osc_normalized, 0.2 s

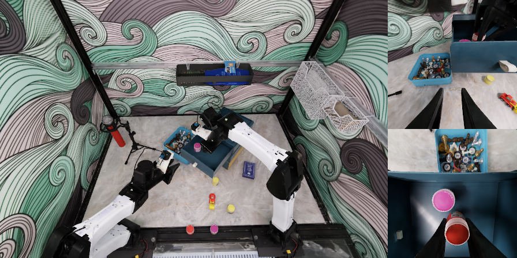R 342 -24 188, 22 25 -94, 77 -64 1, 33. L 279 127 157, 72 -61 -34, -65 -76 -1, 32. Camera -130 38 871, 65 0 -76, -2 -100 -1

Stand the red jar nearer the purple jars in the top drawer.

[-0.003, -0.001, -0.006, 0.000, 0.000, 0.000, 1.00, 0.000, 0.000, 0.000, 0.000, 0.000, 0.000, 0.30]
